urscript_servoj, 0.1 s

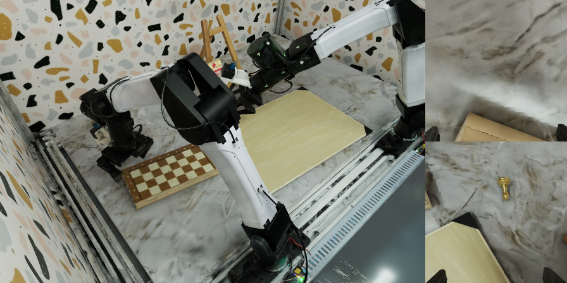R joints 45 115 80 -9 1 -11, 382 78 101, 53 50 -69, 78 -61 16, 80. L joints 16 123 94 -55 1 -1, 417 419 29, 11 1 -99, 29 -96 2, 95. Camera -136 583 637, 55 -46 -70, -64 -77 0
servoj([0.7930, 2.0023, 1.4029, -0.1654, 0.0244, -0.1893]) # right
rq_move(41) # right
servoj([0.2783, 2.1391, 1.6324, -0.9531, 0.0181, -0.0252]) # left
rq_move(0) # left

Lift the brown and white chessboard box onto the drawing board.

servoj([0.8609, 2.1278, 1.5754, -0.3108, -0.1017, -0.2422]) # right
servoj([0.3987, 2.0461, 1.6827, -1.1146, 0.1848, 0.3132]) # left
